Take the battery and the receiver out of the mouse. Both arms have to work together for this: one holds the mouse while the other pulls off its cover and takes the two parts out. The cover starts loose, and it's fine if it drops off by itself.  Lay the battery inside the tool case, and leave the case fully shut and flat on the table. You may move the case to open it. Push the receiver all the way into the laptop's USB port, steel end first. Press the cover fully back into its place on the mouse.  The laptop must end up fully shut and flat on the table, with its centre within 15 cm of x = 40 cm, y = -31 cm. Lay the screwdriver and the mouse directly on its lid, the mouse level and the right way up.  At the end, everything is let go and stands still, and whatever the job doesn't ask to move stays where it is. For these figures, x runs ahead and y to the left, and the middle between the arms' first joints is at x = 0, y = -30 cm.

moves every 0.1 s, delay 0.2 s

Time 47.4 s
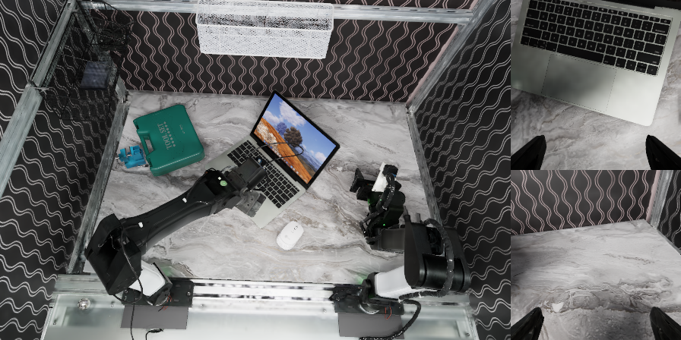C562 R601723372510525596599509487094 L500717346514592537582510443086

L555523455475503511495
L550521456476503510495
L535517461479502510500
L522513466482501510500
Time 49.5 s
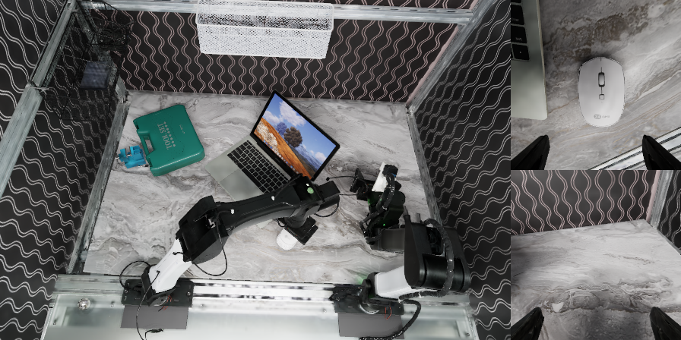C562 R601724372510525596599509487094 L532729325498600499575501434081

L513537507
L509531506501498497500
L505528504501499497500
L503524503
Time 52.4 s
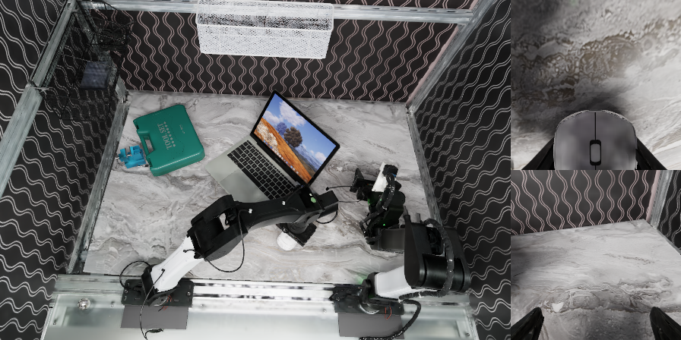C562 R601724372510525596599509487094 L536747326499600498577500436057

L492465501500500498490
L490453502500499496490
L486446503497495482490
L484444504494490469490
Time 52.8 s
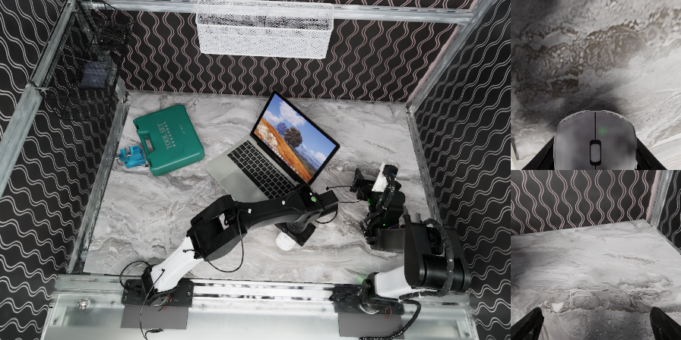C562 R601724372510525596599509487094 L535744326497600497577501436057

R494492492495495506500 L480450503491487460490
R488485483490489511500 L488455504490487454490
R477472472484481519492 L498458504490488450490
R471470465478476525492 L503457503490488448490
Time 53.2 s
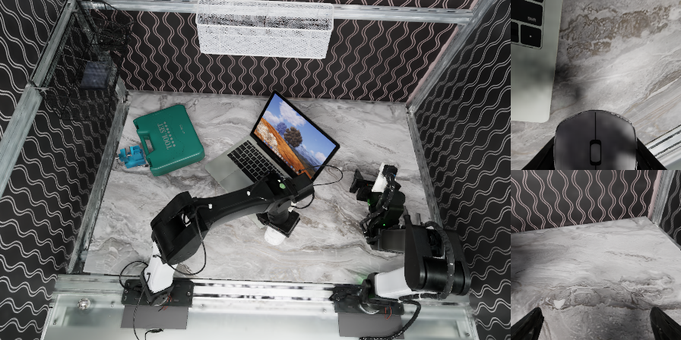C562 R600723370507527596599510489094 L524730327519598491582479447057

R463481458469471530489 L504453504491488447490
R456493450462467533493 L504447505492489446490
R447502445460466534492 L502443505493489445490
R439499441461465535495 L500440505494490445490
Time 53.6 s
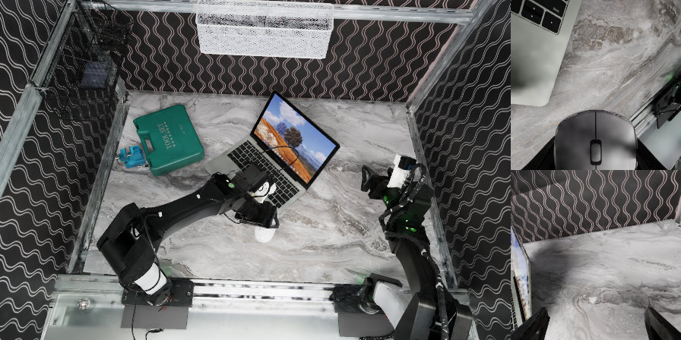C562 R596704364484533593596528507083 L516723327558580487574441468057

R430496440466466533500 L497438504495490445490
R428492442469469532500 L495434504496491445490
R423491444472472530500 L493432504498492447490
R420489447474473529500 L491430504500492448490
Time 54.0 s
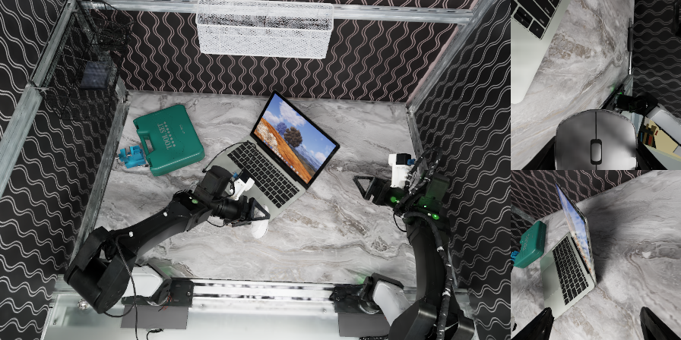C562 R581702352447549569579559519077 L511716329588547494546412492057

R422486452474475529500 L488432502502493453490
R425484456475478528500 L485437499503493457490
R427484458475479528500 L486447496504495465490
R428485460475480527500 L488453493507497472490
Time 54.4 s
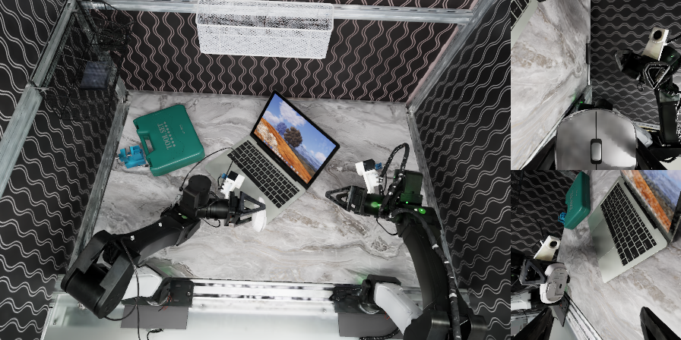C562 R556700339418544537554582521077 L510708331599517503517402504057

R435480466478482526500 L491457492509499479490
R439476472482483525500 L494463494511500485490
R452476482486487521500 L495471496511500490490
R461477487489490518500 L495480496510500493490
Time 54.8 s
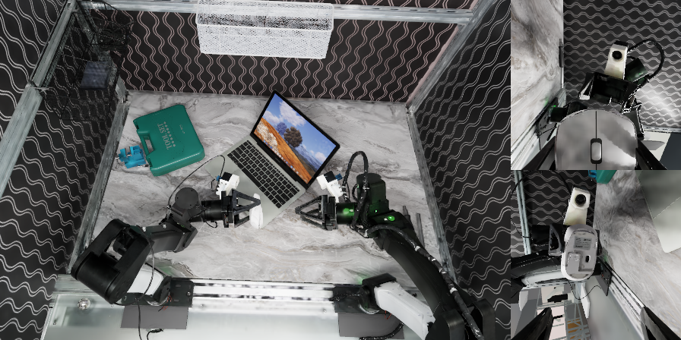C562 R532700325404529507529595508077 L508702331600498507497400509057

R478477494495494513500 L496485496509500495490
R489480498499497509500 L496487496508500495490
R497484499502498506500 L497489496507500496490
R499490498502498504500 L498491496506500497490
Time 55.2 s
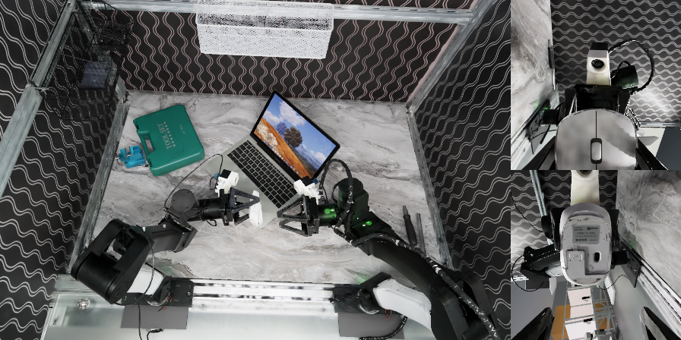C562 R520698322401515495515599497077 L508698331599493507492400506057

R499494497501498503500 L499494497505501498490
R499496497 L499496498503501499490
R500498497 L499498499
R500501497
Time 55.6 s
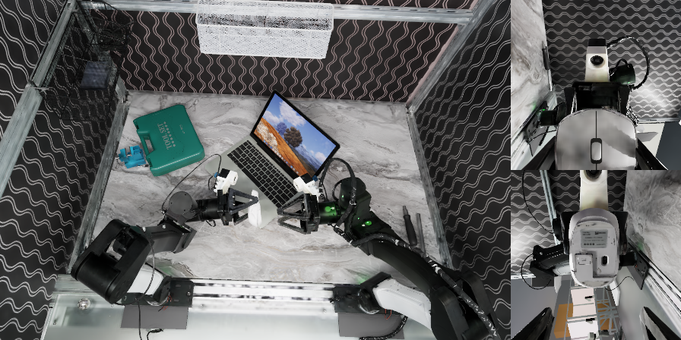C562 R520695322401511495511599498077 L507696331599490506489401501057

R500502498
hold
hold
hold
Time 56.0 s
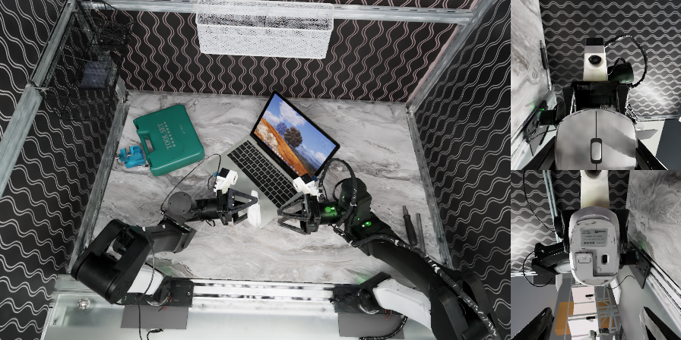C562 R520694321401510494510599499077 L507695330599489506489401500057

R494501500
R488501499
R480501499501501499495
R475499502501504499495
R475497506502505499494
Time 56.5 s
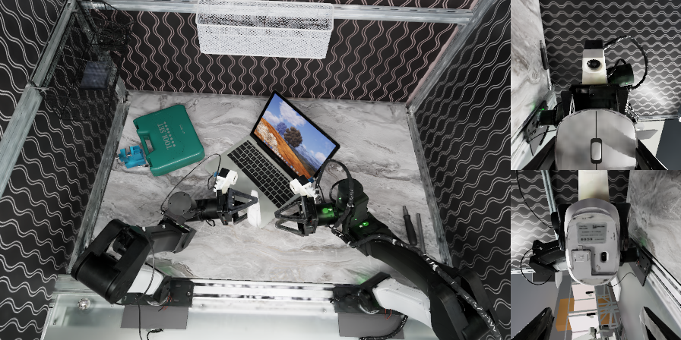C562 R517695320401510490510599498076 L507695330599489506489401500057

R476494510503506500500
R481491513504506501500
R484489513504506502500
R488489512504506502500
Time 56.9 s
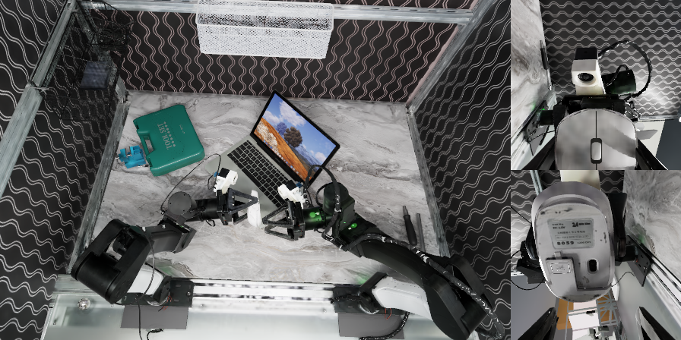C562 R510698317401513489514599496070 L507695330599489506489401500057

R490488511504505502500
R493488510503504502500
R495489511503504502500
R496490510503504502500
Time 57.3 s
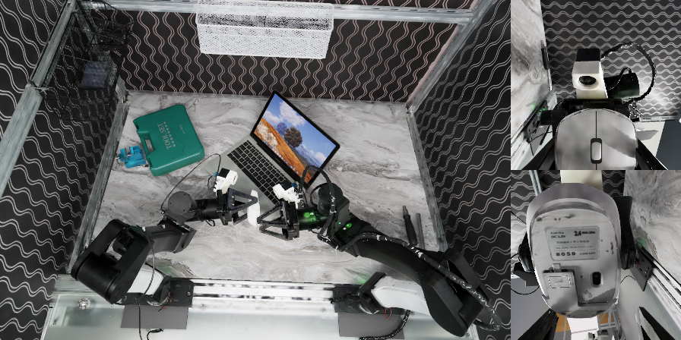C562 R507698318401513490513599497070 L507696331599490506489401501057

R496490509503504502500
R496490509503503502495
R497491507502503502495
R498494505502502501494
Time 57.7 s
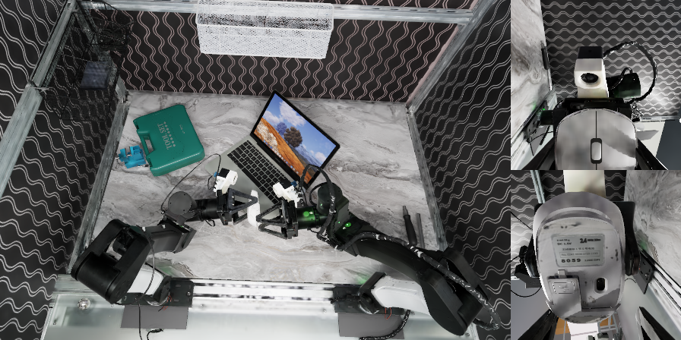C562 R507697319401513492513599498069 L507696331599490506489401501057

R500498502501501500494
R500499500500500500494
R500500499500500500494
R500500499500500500494
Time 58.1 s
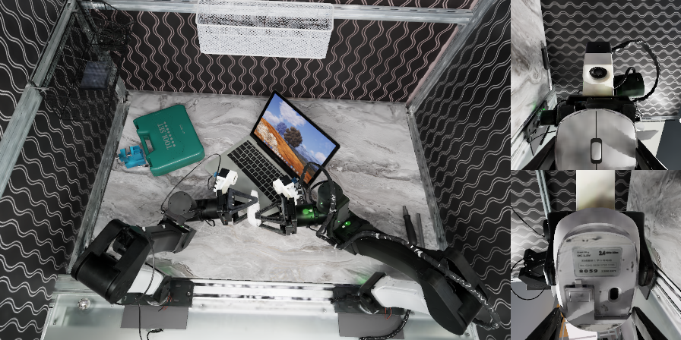C562 R506695320401512494512599499061 L507696331599490506489401501057

R501500499500500500494
R500499499500500500494
R500499499500500500495
R501499499500500500495
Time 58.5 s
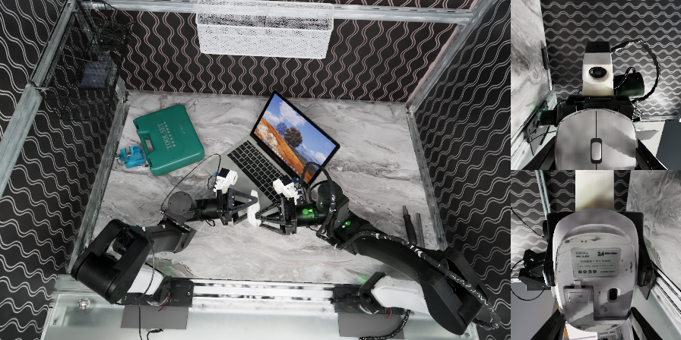C562 R506696320401512494512599499056 L507696331599489506489401501057

R502499499500500500507
R504499500
R510498500
R516498501
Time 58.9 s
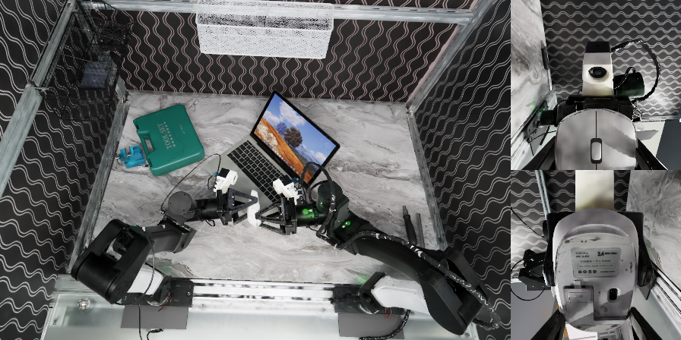C562 R506696320401512494512599499055 L507696331599489506489401501057

R522497500
R528496501
R524501497
R520510494498496498500
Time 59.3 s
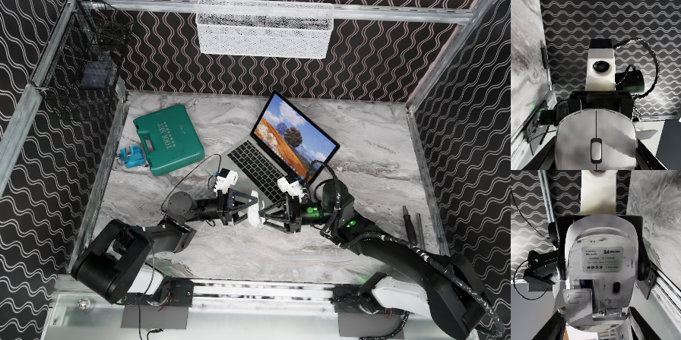C562 R510693322401511497511599500054 L507695330599489506489401501057

R513515492497496497500
R509515493497496497500
R506512493497497498500
R505511494498497498500
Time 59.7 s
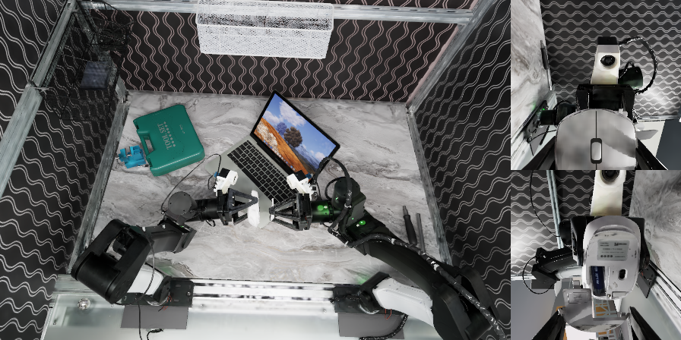C562 R514691322401510497510600501054 L507695330599489506489401500057

R505510495498498498500
R505510496498498498500
R504509497
R502506497
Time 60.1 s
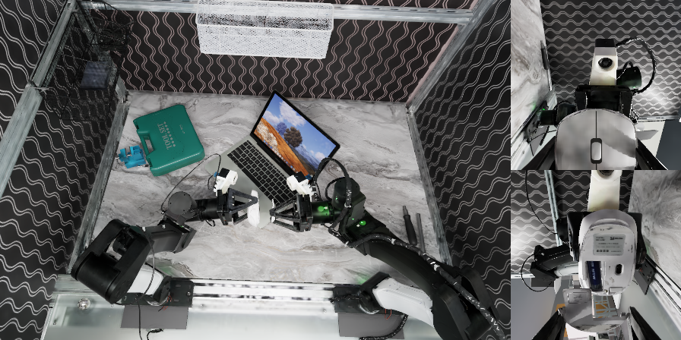C562 R515692321401511495511599501054 L507695331599489506489401501057

R501503498
hold
hold
hold
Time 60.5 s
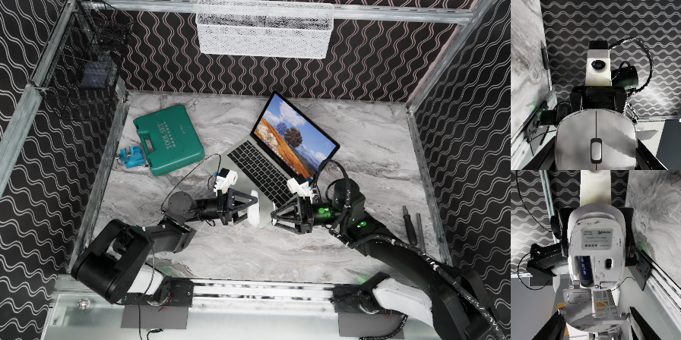C562 R516694320401512493512599499054 L507695331599489506489401501057

hold
R508507502496506493500
R516515503492511485500
R527525505487518474500
R533534508482524466500
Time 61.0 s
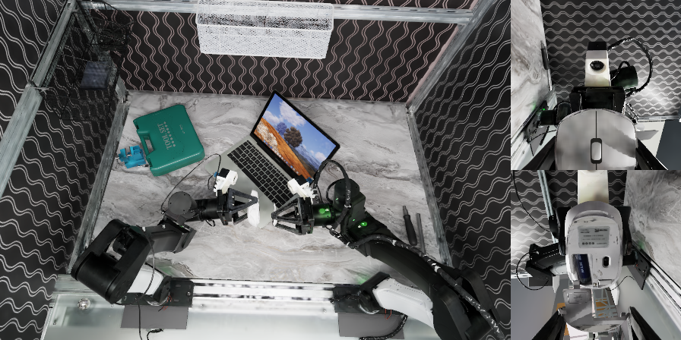C562 R517695320401514495514599498054 L507695331599489506489401501057

R537542510479527460500
R542551508477529456500
R545556506475530454500
R547555504476530453500
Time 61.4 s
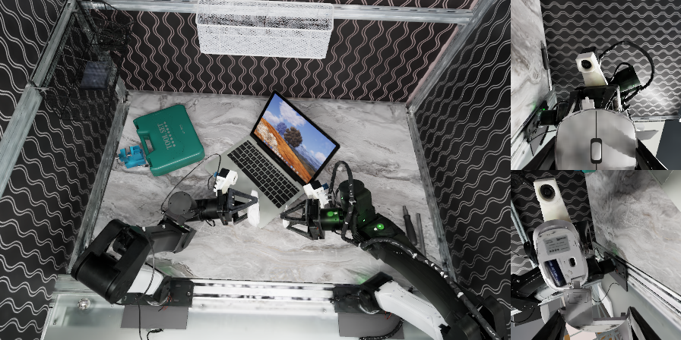C562 R525701321409540510537590478054 L507695331599489506489401501057

R546554503476530453500
R547553503476531454500
R547551503477532454500
R548547503479533454500
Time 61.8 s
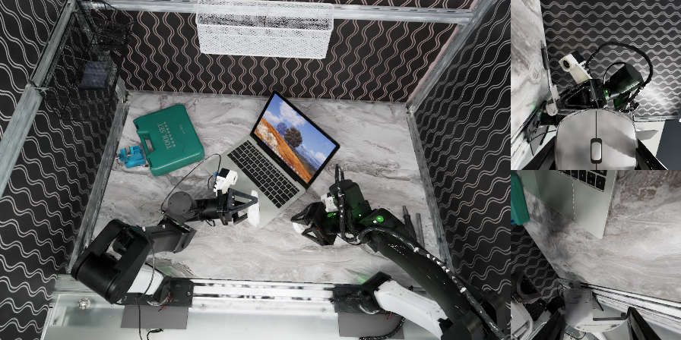C562 R537716322437576516560560447054 L507695331599489506489401501057

R545542503481532455500
R543539503483530457500
R534535502489522469500
R526531500495515480500
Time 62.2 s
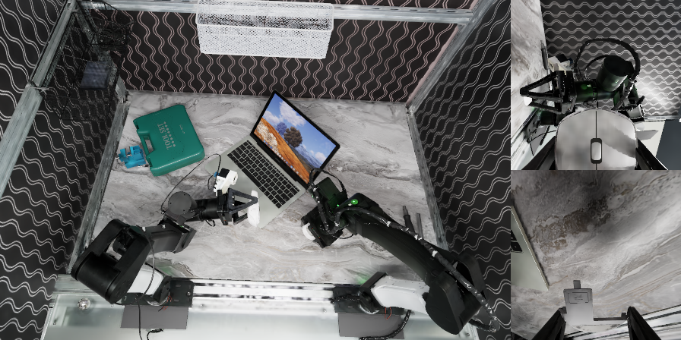C562 R547731323477597505559518421054 L507695330599489506489401501057

R518526499499509488500
R513527499500506491500
R509524501500504493500
R507520501501503494500
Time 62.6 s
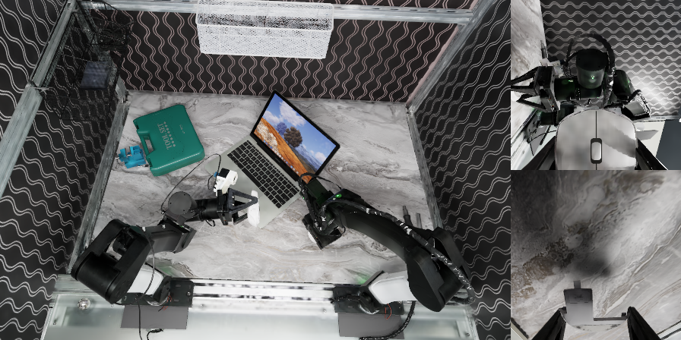C562 R553741322494600499550502414054 L507695330599489506489401501057

R506512502501503495500
R507508501501503494500
R507505500500503494500
R509505498499502493500
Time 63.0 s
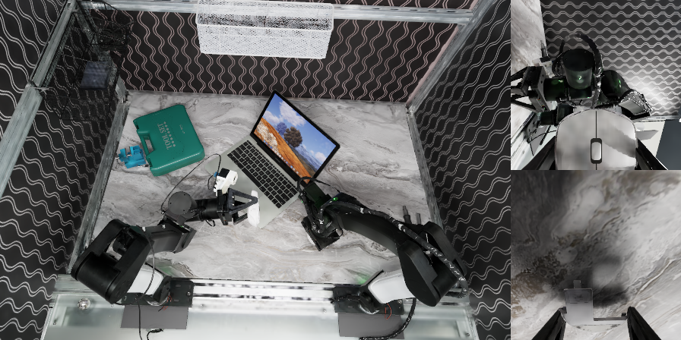C562 R553745323494600500550503413054 L507695330599489506489401501057

R509505497499502493515
R509505497499502493515
R509504497499502494509
R507502497499502496500
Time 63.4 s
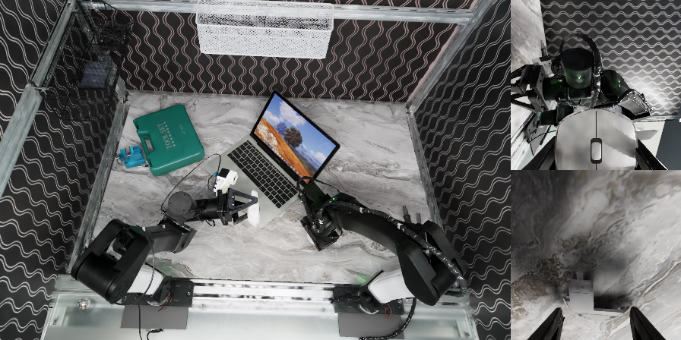C562 R553746323495600501549503413064 L507695330599489506489401501057

R505501496499501497500
R503501496
R502501497
R501500498
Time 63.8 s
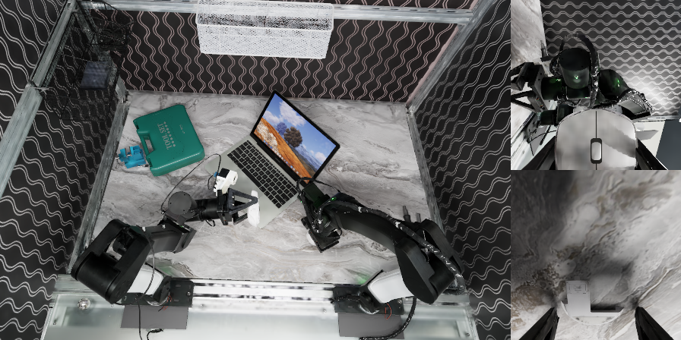C562 R554746323499600501547501412068 L507695330599489506489401501057

hold
hold
hold
hold
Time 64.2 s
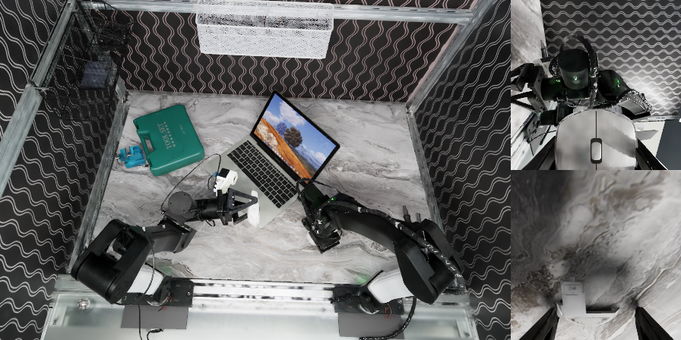C562 R555746323500600500547500412068 L507695330599489506489401501057

R499488500
R499476500
R494465503507491503500
R487456507516483506500
R483457508525473508508
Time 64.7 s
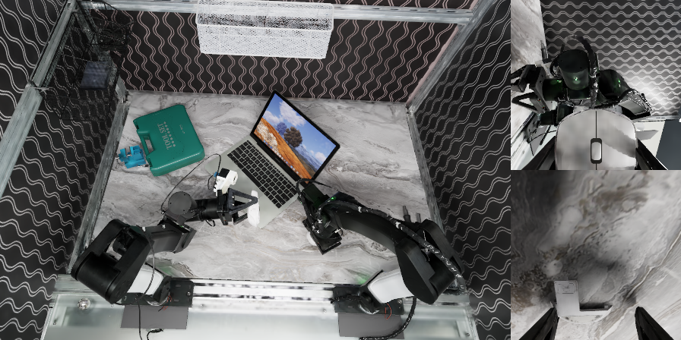C562 R556745321501600498547498412068 L507695330599489506489401501057

R482462510530467508508
R482468512533463507509
R481471514535462507505
R477468517537461508507
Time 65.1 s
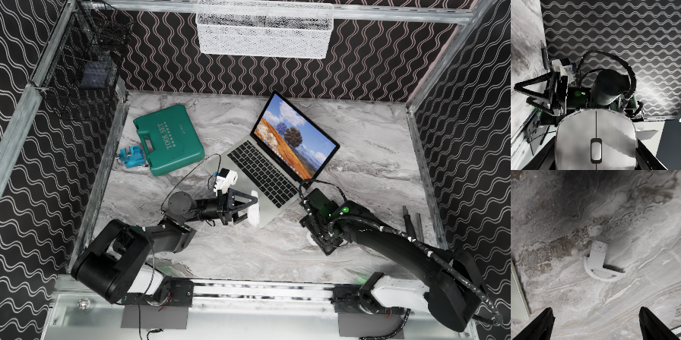C562 R551733322493598517564517425075 L507695330599489506489401501057

R473464520539460510505
R470461520540460511507
R468459519540459511505
R466456518541458512507
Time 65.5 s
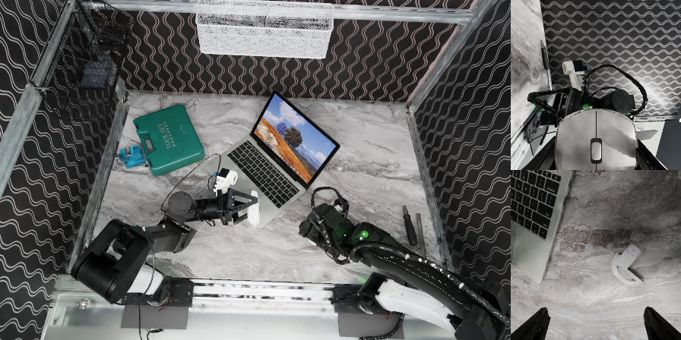C562 R548727322474587541585541467084 L507695330599489506489401501057

R463453516541457513505
R462450514541456514500
R460447512542455515500
R459443509544454515500
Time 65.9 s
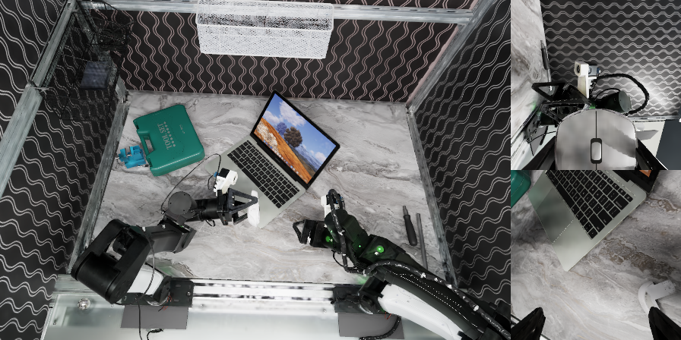C562 R543721326452570552586549514092 L507695330599489506489401501057

R459441506545452516500
R459438503546451517500
R460438501547451517500
R462438497548450517500
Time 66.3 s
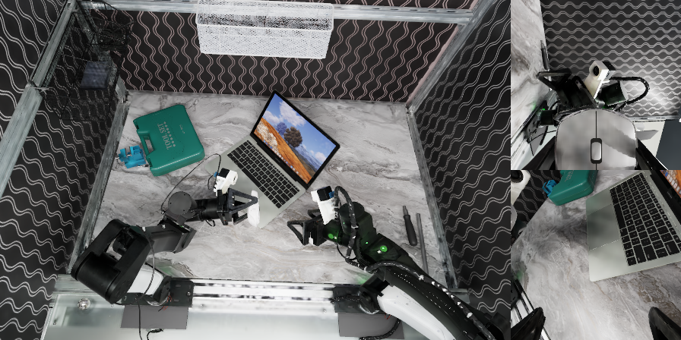C562 R536713330427550547568545557092 L507695330599489506489401501057

R464434495550450519500
R467428495550453520500
R471427495549455521500
R478437493543462518500
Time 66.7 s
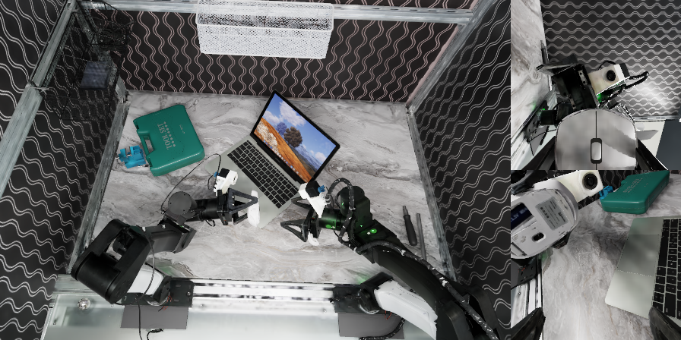C562 R526708332409533524534530589092 L507695330599489506489401501057

R485449492537469515500
R493462491528479512500
R497471492520486510500
R500476495515491508500
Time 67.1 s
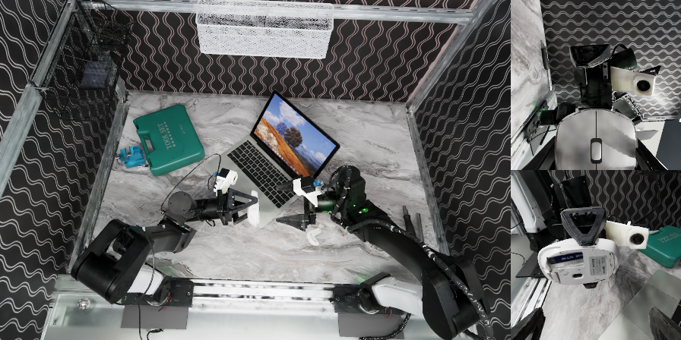C562 R519696332402518501501504600092 L507695331599489506489401501057

R500478498512493507500
R500480499511495506500
R500480500510495506500
R500482500509497505500
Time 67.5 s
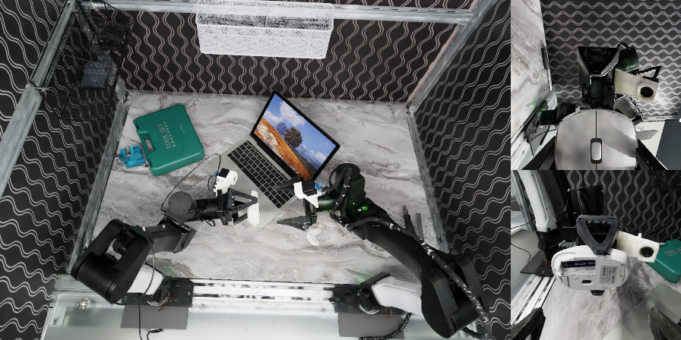C562 R519694331401516495495497600092 L507695331599489506489401501057

R500487500506498504500
R500493499503499502500
R500497500
hold
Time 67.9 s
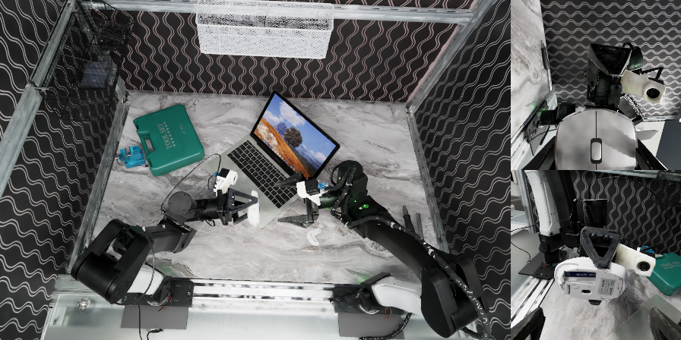C562 R519690331401512493492489599092 L507695331599489506489401501057

hold
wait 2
R491500500500499500500
R482501499499497499500
R472503499499495499500
